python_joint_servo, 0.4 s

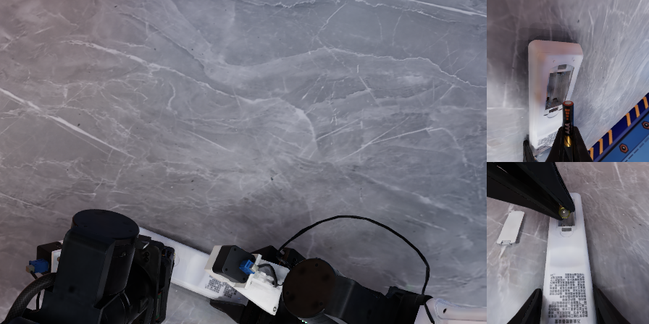R joints 48 101 24 41 -2 2, 247 -18 16, 51 63 -59, 76 -65 -4, 48. L joints -37 94 50 -13 8 -100, 295 48 59, 36 -44 -82, 76 -38 53, 9. Camera 150 -3 768, 30 -10 -95, -32 -95 0
right.servo_j([0.844, 1.762, 0.415, 0.712, -0.032, 0.027])
right.gripper.move(0.048)
left.servo_j([-0.651, 1.646, 0.877, -0.223, 0.135, -1.745])
left.gripper.move(0.009)

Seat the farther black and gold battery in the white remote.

right.gripper.move(0.004)
left.servo_j([-0.639, 1.704, 0.848, -0.138, 0.143, -1.755])
left.gripper.move(0.000)
